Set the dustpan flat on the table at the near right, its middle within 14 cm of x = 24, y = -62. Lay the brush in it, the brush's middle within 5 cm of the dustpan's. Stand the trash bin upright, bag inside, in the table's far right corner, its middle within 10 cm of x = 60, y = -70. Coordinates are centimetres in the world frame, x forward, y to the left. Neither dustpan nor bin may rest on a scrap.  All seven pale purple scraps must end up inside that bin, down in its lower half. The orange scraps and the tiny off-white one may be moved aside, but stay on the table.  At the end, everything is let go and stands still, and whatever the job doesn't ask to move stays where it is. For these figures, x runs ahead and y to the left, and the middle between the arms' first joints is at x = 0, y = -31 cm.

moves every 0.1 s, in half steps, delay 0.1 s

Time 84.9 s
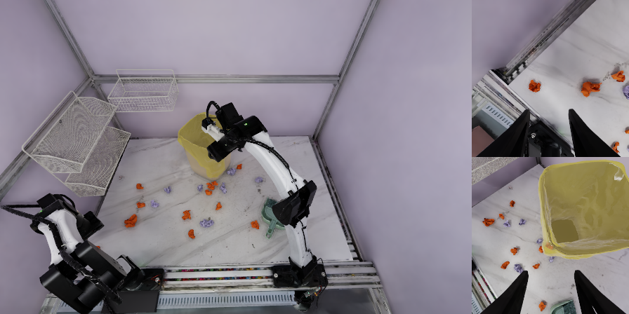C551 R478653387454581536561499580064 L367697320486598513565499576052

R452480537526470512500
R457478538524474512500
R464480533522478512500
R466482533520480511500
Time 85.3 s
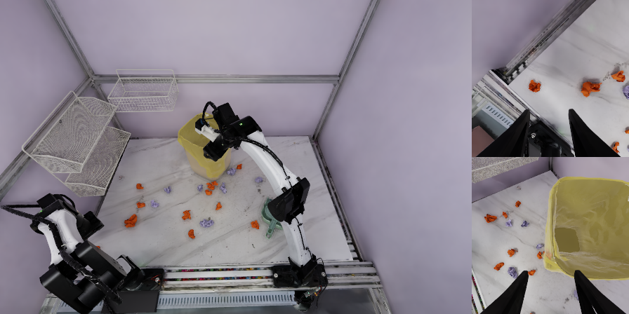C551 R473654390449579534550495586064 L367697320486598513565499576052

R469486529518482511500
R469486531518484511500
R469486529518484511500
R469484529520484513500
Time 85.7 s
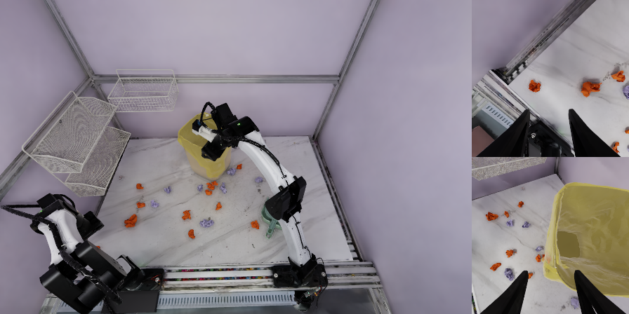C551 R470656391446578532545494589064 L367697320486598513565499576052

R473480528518488513500
R480478525516490513500
R484482522513494510500
R486482522513494510500
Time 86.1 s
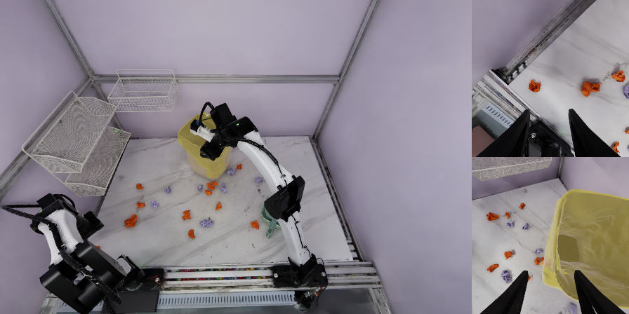C551 R469656391444576532541492591064 L367697320486598513565499576052

R486484522513496510500
R486484522513496510500
R489486520511498508500
R492486515507498505500
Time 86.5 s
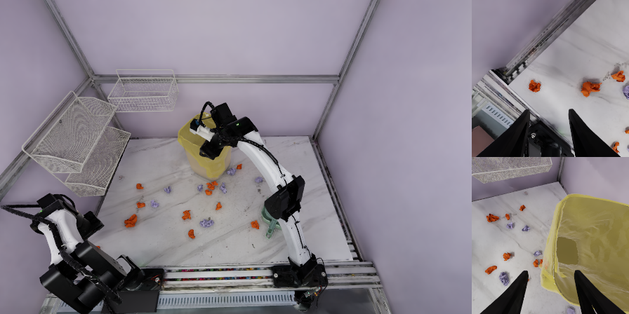C551 R468655393442574534541491591064 L367697320486598513565499576052

R494490509506498503500
R495492505
R500496502
hold
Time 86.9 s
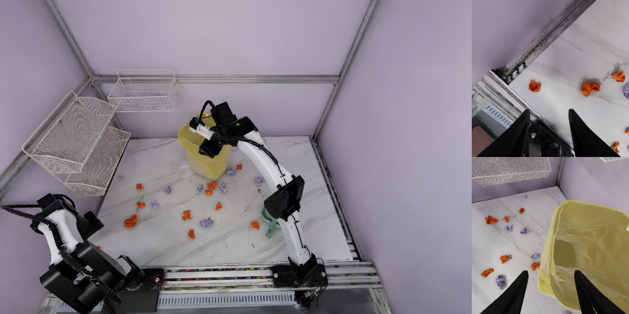C551 R467654394440572535540489591064 L367697320486598513565499576052

hold
hold
hold
hold
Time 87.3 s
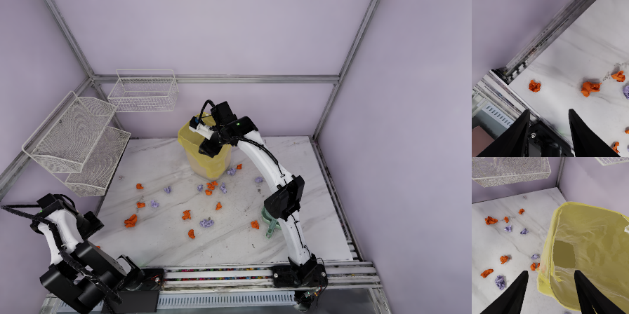C551 R467653394440572535540489591064 L367697320486598513565499576052

R500504498
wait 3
R489522506
R476542512
R464560521
R459574526498504500500
R460562522
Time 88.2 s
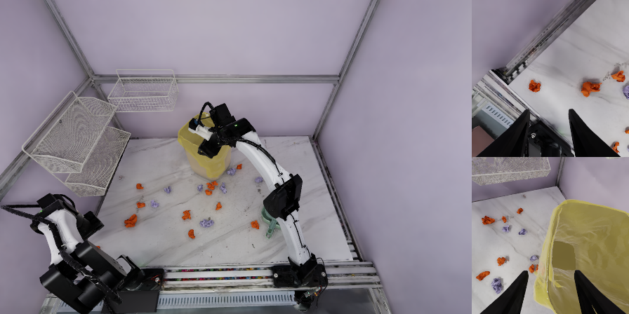C551 R464660397440573534539489591064 L367697320486598513565499576052

R467544515
R480518513504504503460
R489506508504504503460
R493504505502504500460
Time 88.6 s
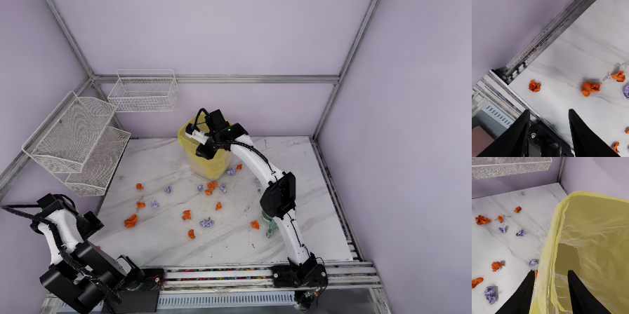C551 R461665399440572534539490591025 L367697320486598513565499576052

R495506503500504500475
R496508501500504498488
R500508502500504498493
R500508502500502498493
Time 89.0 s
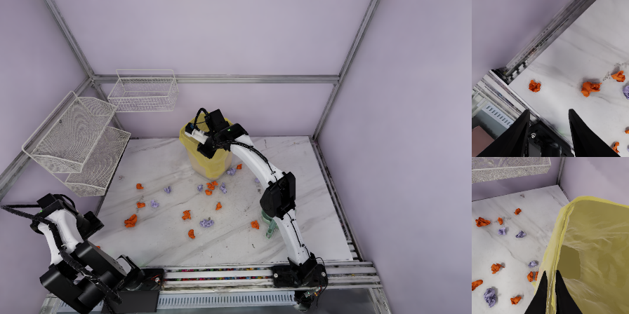C551 R460665399439572535540490591008 L367697320486598513565499576052

R500508502500502498493
R513486496
R524462492
R545442483500502498493
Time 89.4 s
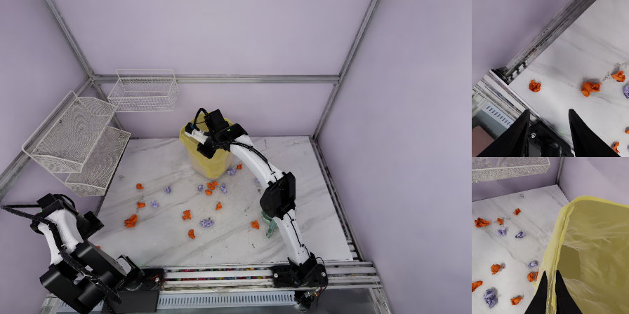C551 R460665398440572535541490591008 L367697320486598513565499576052

R565422474
R571412475504504501493
R584400471504506503493
R567402472507506505493
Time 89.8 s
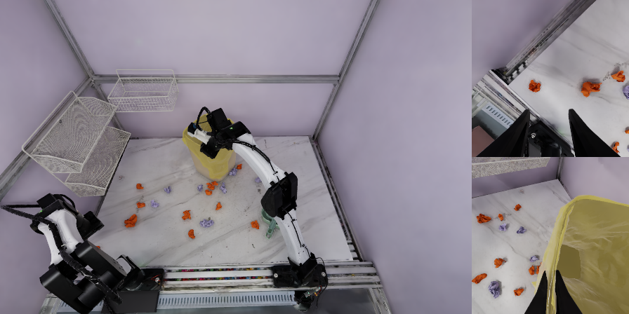C551 R467664397444576533542493590007 L367697320486598513565499576052

R542408478511502508494
R521412485515498510494
R508414489517498511494
R508414489517498511494
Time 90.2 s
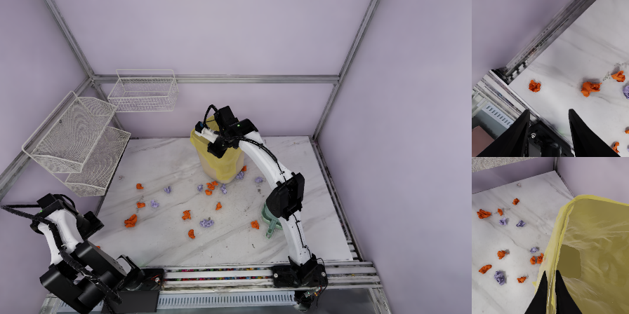C551 R472663396446578532544494589007 L367697320486598513565499576052

R508414489518496511494
R508416491518496511494
R503420494518498513494
R498434500517496511494
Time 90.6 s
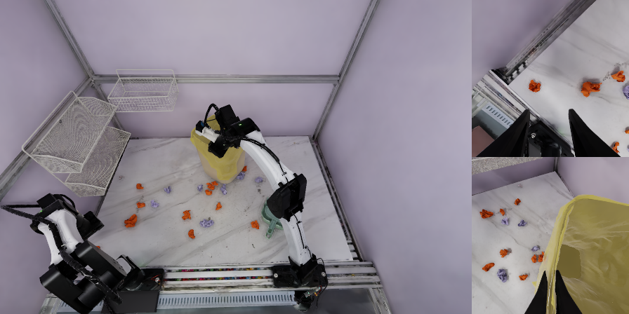C551 R473657394445576533544493589007 L367697320486598513565499576052

R495460505513496508494
R492490509508496503494
R493512507
R493518507
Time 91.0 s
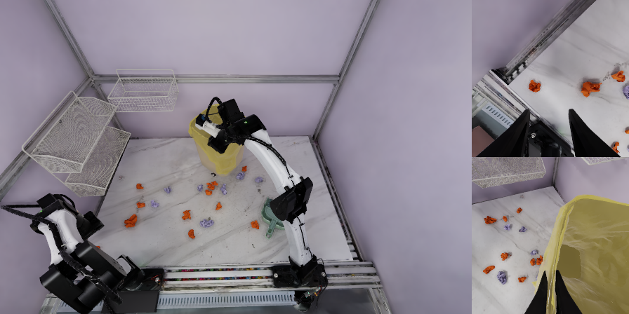C551 R473650393442572537543489589007 L367697320486598513565499576052

R495518507
R495518507
R495516507
R497514506
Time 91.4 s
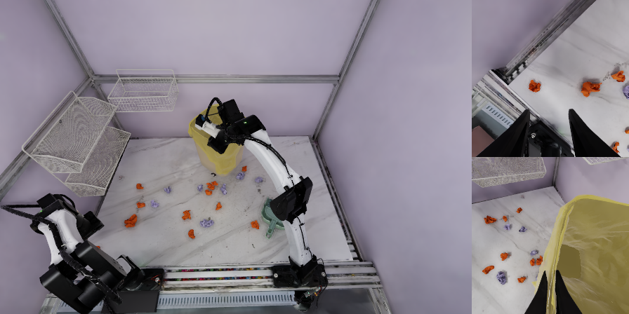C551 R473651394441572537543489590007 L367697320486598513565499576052

R497510506
R497512506
R497512504
R498512502
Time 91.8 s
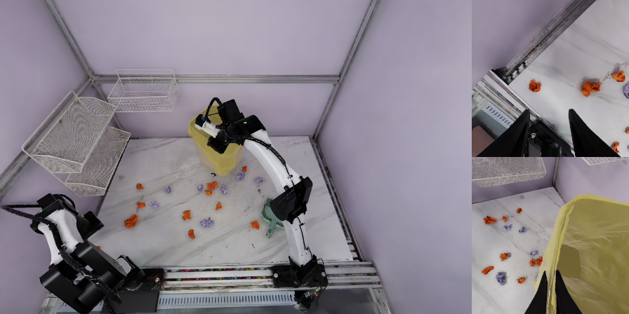C551 R473650394441572538543488590007 L367697320486598513565499576052

R498512502
R498510502
R500508502
hold
hold
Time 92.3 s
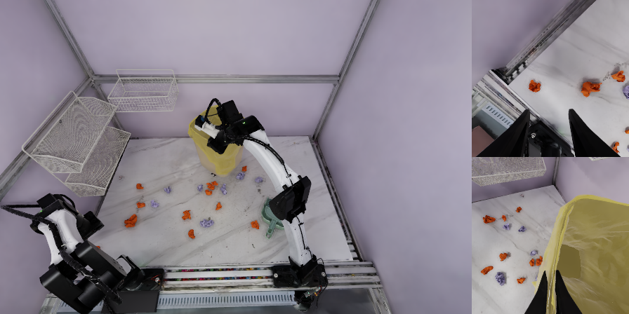C551 R472652394442573537543489590007 L367697320486598513565499576052

R500496498
R500496498
R502496498
R502496498
R502496498
R500496498
R500496498
R500496498
R530486501498504502494
R557474501498506502494
R583470503496508501494
R601462500498510502494
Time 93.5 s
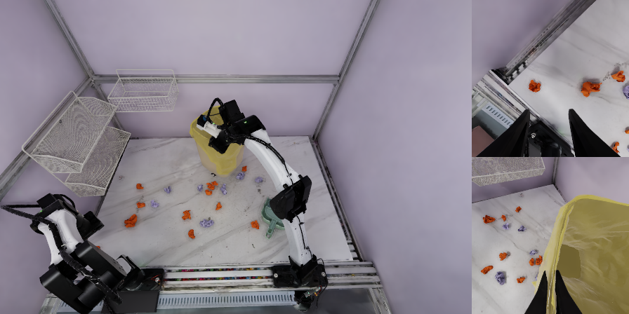C551 R477653397442573536545491589007 L367697320486598513565499576052

R595454491500508502494
R590450484502506502494
R583452485501504504494
R584462483499502504494
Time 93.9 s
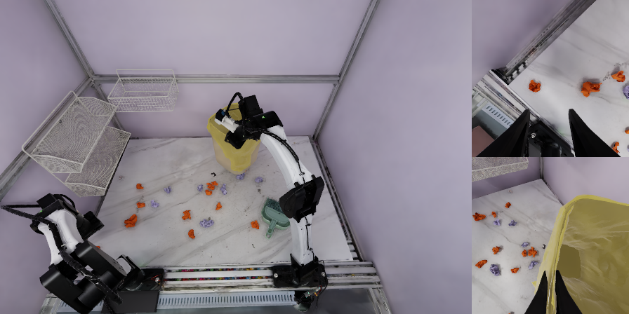C551 R493649401445573541552491585007 L367697320486598513565499576052

R556472479
R562480480496502501494
R568482481496502501494
R578480478498504502494
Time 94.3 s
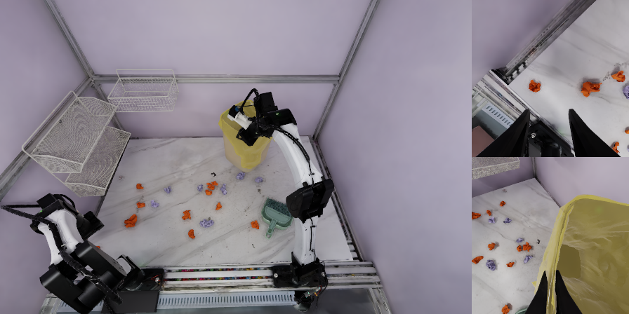C551 R504649402447573542555492583007 L367697320486598513565499576052

R560478477
R564480478500504502494
R566482478502502502494
R575490478499502504494
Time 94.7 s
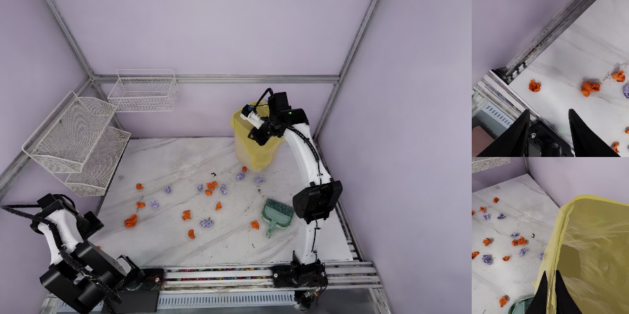C551 R516649403449574544559492580007 L367697320486598513565499576052

R554486478
R558484481502502502494
R560486479504502503494
R569486477503502505494
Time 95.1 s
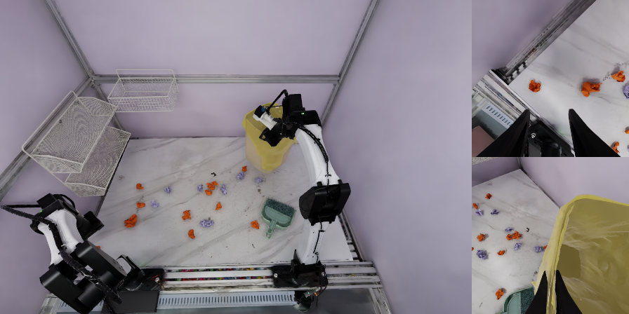C551 R528651404452574546563493578007 L367697320486598513565499576052

R550482478
R555478483503502505494
R555480483503500505494
R564482478501500504494
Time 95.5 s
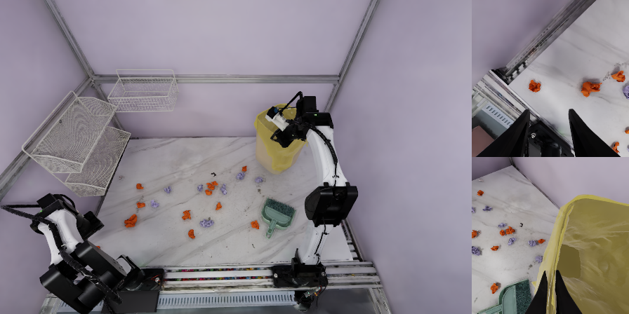C551 R540651404454574549566492574007 L367697320486598513565499576052

R547482475
R547484475
R537484473497496506494
R532482477499496508494
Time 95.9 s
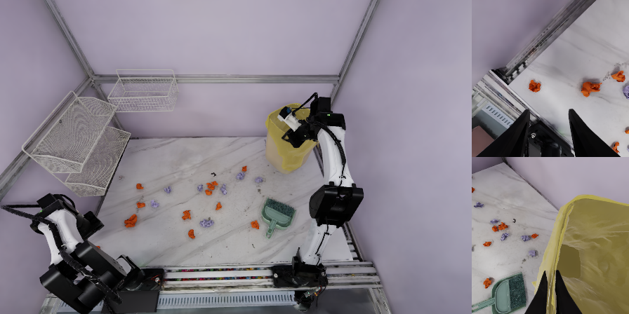C551 R551650404457574552569490572007 L367697320486598513565499576052

R529488480499496508494
R521492483497496508494
R513496484495496507494
R504498486494494509494
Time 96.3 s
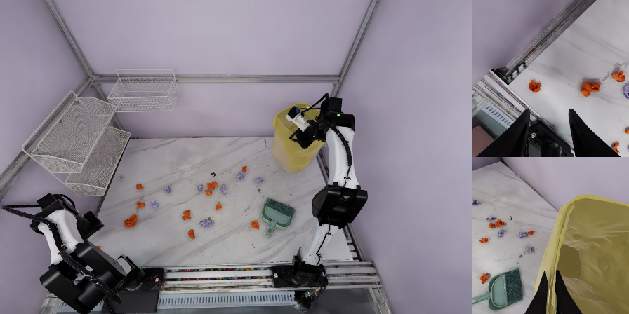C551 R558649403458573554570488570007 L367697320486598513565499576052

R502506488494494509494
R502510488494494511494
R504514490492496509494
R504516490492496511494
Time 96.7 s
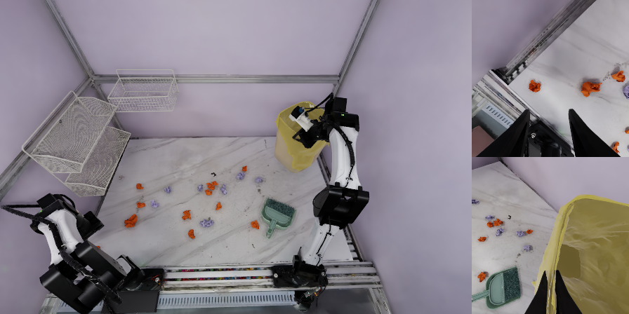C551 R561648403458573555570487570007 L367697320486598513565499576052

R500518490490496511494
R495518491490494511494
R489518490490494511494
R485516490490494511494
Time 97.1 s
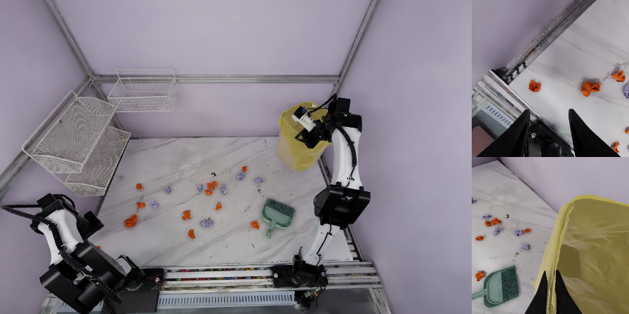C551 R563649403459573555570487570007 L367697320486598513565499576052

R484512487490494511494
R484512487490494511494
R484512487492496511494
R487510490492496511494
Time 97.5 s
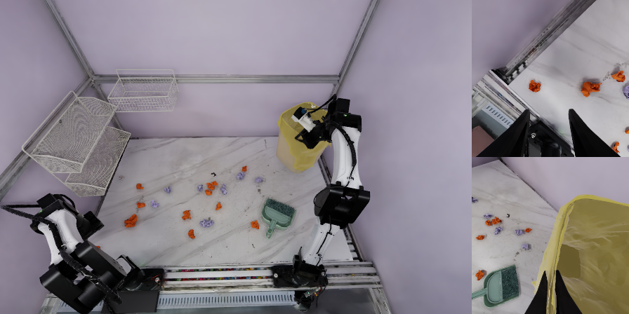C551 R562650403457573554570489571007 L367697320486598513565499576052

R491508492495498507494
R495506495495498505494
R498504498
hold
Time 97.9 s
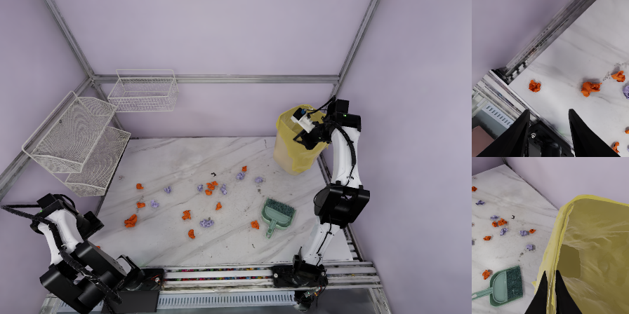C551 R561651402454573551569493572007 L367697320486598513565499576052

hold
R502494500
R502494500
R500494500
R500494500
R500494500
R500494500
R500494500
R500510498503500496494
R501526496
R501542494503500494494
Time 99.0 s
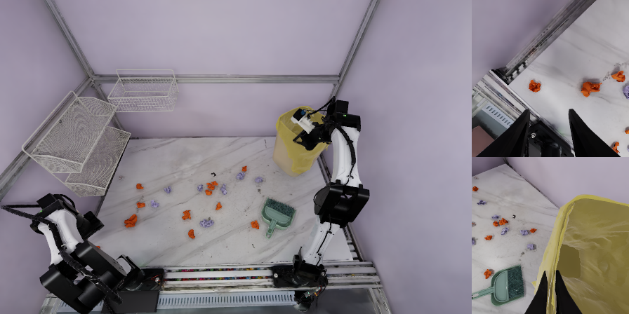C551 R561653402454573550569494572007 L367697320486598513565499576052

R502542490505500493494
R503524492509500491494
R506508499514500490494
R506506501513502492494
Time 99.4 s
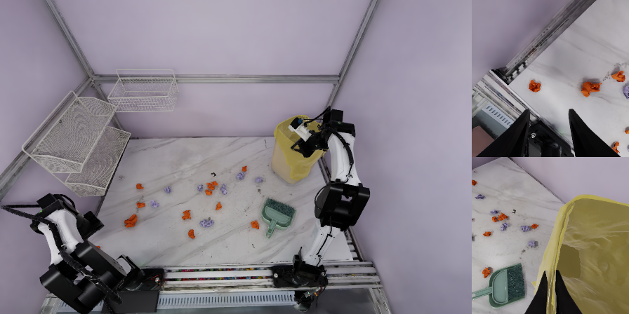C551 R561661401453574548568496573007 L367697320486598513565499576052

R506516501509502493494
R504516499507502493494
R503514496505502495494
R503512494503504494494
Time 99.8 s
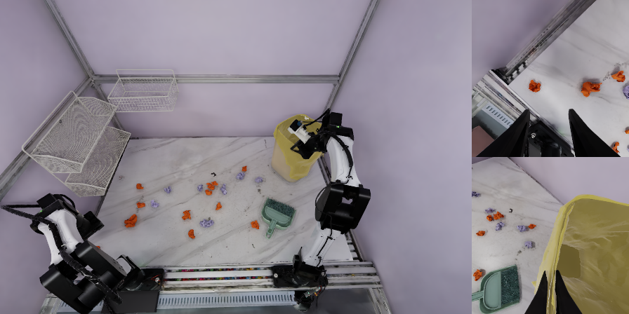C551 R561664401454573551568492573007 L367697320486598513565499576052

R503510492
R503508492501504496540
R503506492499504496540
R502512488494504497532
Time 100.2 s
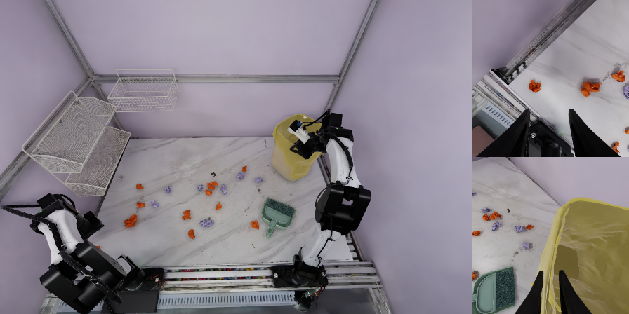C551 R561662403455570555567486573045 L367697320486598513565499576052

R501524480486506500507
R501532480484506501500
R503528482486506502500
R503520484488506500500
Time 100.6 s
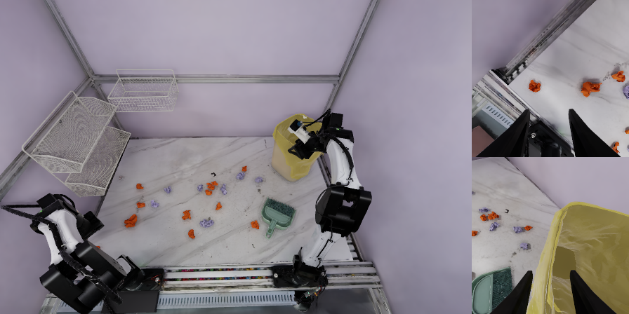C551 R561664402455571554567487573052 L367697320486598513565499576052

R504510488492504501500
R511474483494504499500
R516442478
R520414475
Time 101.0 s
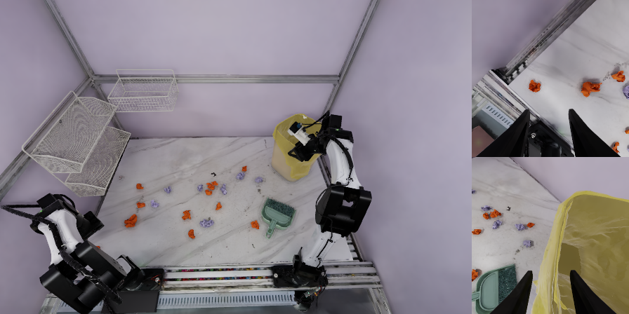C551 R562662399456574552569491572052 L367697320486598513565499576052

R525406474
R484446473490502498500
R445484475480506497500
R422514479474510496500
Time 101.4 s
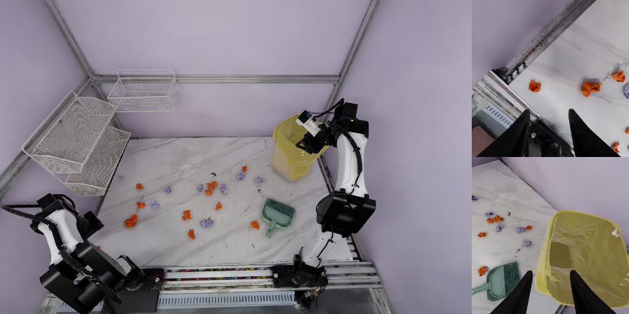C551 R562648396459574554571488570052 L367697320486598513565499576052

R414520482475516494500
R425520486477522490500
R429524487477528490500
R458522495483524491500
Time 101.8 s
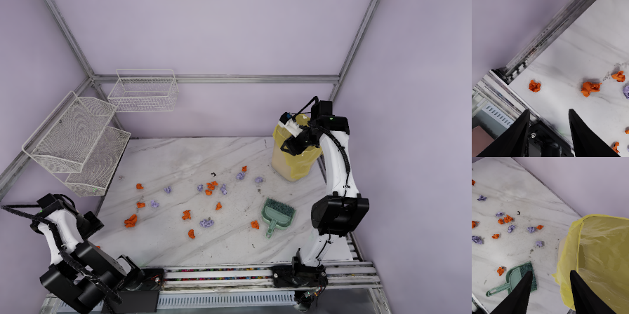C551 R546651393464581546573493568052 L367697320486598513565499576052

R462532498483524491500
R458540499483524491500
R443550499479526491500
R453538503487518494500
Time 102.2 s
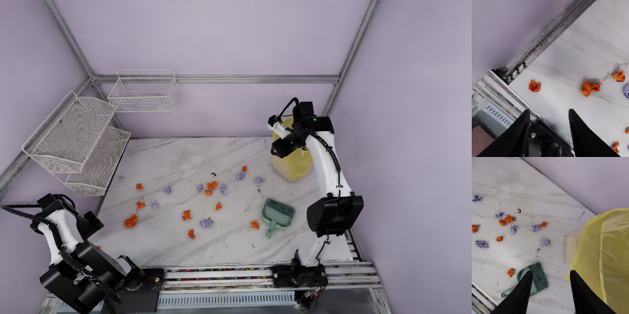C551 R537656390472587541579496562052 L367697320486598513565499576052

R458546509487520494500
R458562511483522491500
R445574513481524491500
R451564516485516494500
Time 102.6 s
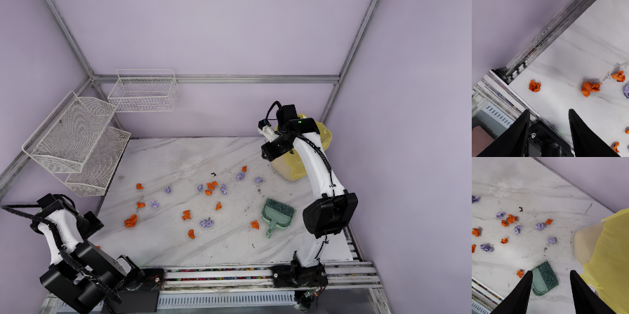C551 R529660388478590536583498556052 L367697320486598513565499576052

R457568517485518494500
R456570519485520492500
R443580515483522491500
R449568514487514494500
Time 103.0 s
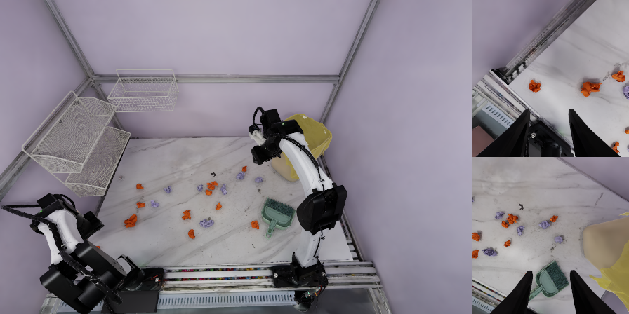C551 R522668388484594530587499549052 L367697320486598513565499576052

R451568514487516494500
R453568513487518492500
R443580513485520492500
R451566512489514494500
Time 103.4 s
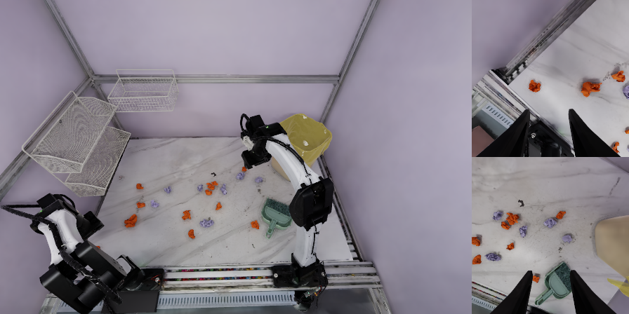C551 R514678386489597523590500543052 L367697320486598513565499576052

R449562512491516494500
R451560514491518494500
R441570513489520492500
R452564510491514494500
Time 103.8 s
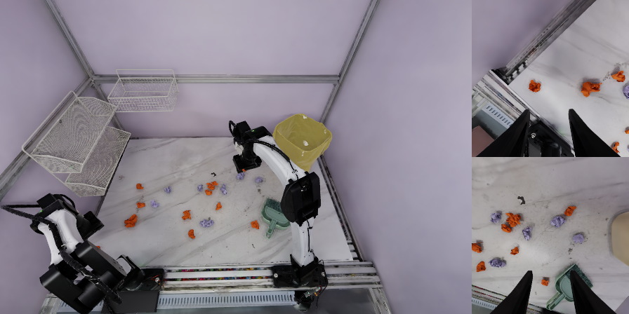C551 R506685386492598518593501536052 L367697320486598513565499576052

R453568503489514494500
R453568503489516494500
R443578503487518492500
R455568501489512492500
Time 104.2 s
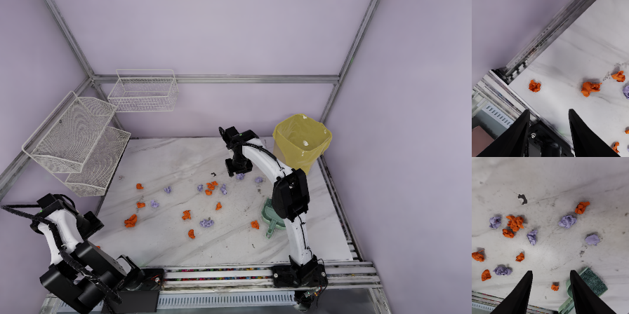C551 R499694386495599513596501529052 L367697320486598513565499576052

R458568495487512492500
R466560499489514492500
R464560500489514494500
R467564493487510492500
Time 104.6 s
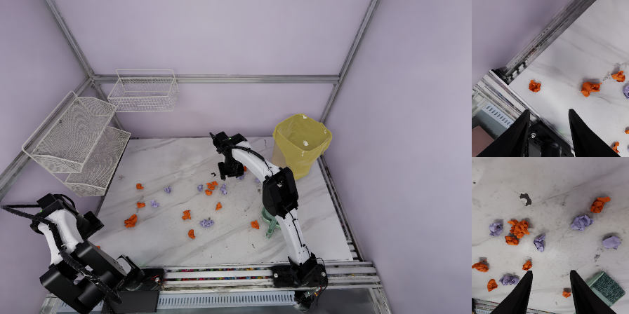C551 R492700386497600509597501523052 L367697320486598513565499576052

R478556488489508492500
R481548491489506494500
R483542493491506494500
R485542495491504494500
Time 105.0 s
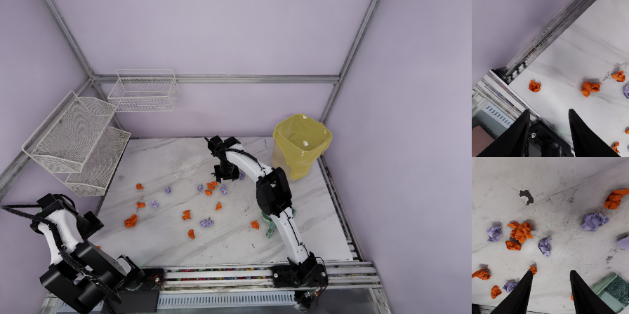C551 R489705385499600506598500519052 L367697320486598513565499576052

R485546490491502494500
R486544488491502494500
R485542490491502494500
R485546490491502494500
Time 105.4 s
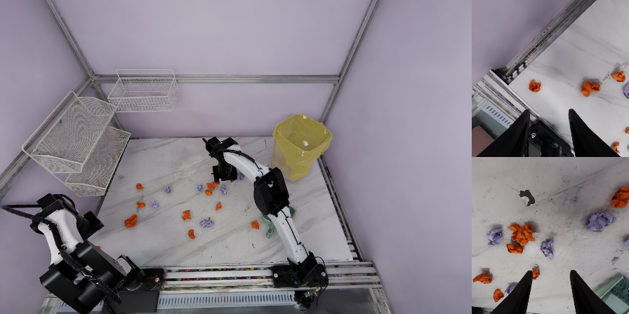C551 R488707384499600505598500517052 L367697320486598513565499576052

R489542492491502494500
R491536492491500494500
R493530493492498497500
R495528493492498497500
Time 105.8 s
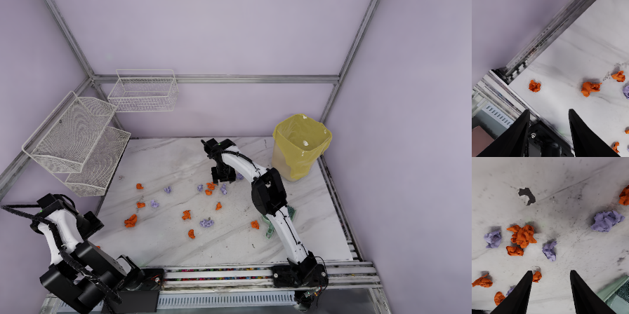C551 R486709384500600504599499516052 L367697320486598513565499576052

R497528491492498497500
R497528491492498497500
R497526491492498497500
R497518493494498497500
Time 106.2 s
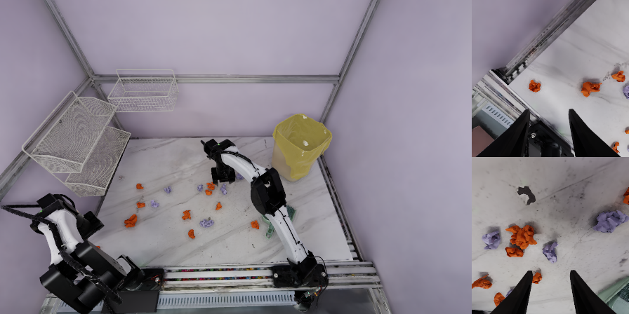C551 R486711384501600502599499516052 L367697320486598513565499576052

R498506498
hold
R502496502
R502498500
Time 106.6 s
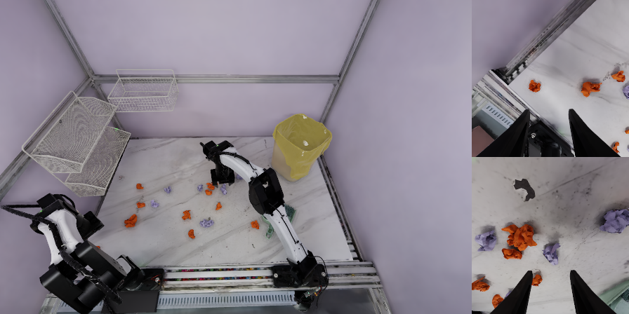C551 R486712383501600501599498517052 L367697320486598513565499576052

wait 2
R502518500
R502532500
R502536500
R497534504
R495530507
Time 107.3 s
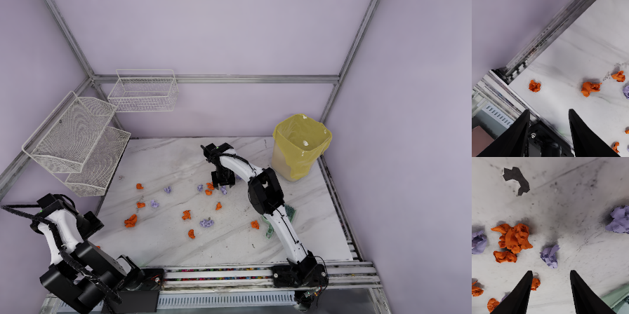C551 R487717382503600499599497517052 L367697320486598513565499576052

R495530507
R495528507
R495526507
R497524506
